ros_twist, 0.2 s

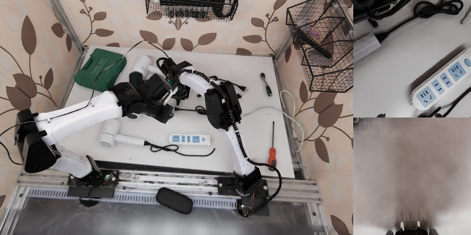R 412 -23 20, 17 -1 -99, -14 -99 -1, 27. L 232 16 181, 31 -38 -87, -55 -82 17, 40. Camera -131 -35 833, 47 2 -88, 5 -100 1

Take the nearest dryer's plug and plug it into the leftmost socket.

right_twist: {linear: {x: -0.070, y: -0.002, z: 0.097}, angular: {x: 0.64, y: -0.03, z: -0.52}}
right_gripper: {position: 0.017}
left_twist: {linear: {x: 0.011, y: -0.081, z: 0.043}, angular: {x: -0.90, y: -0.18, z: 0.48}}
left_gripper: {position: 0.039}
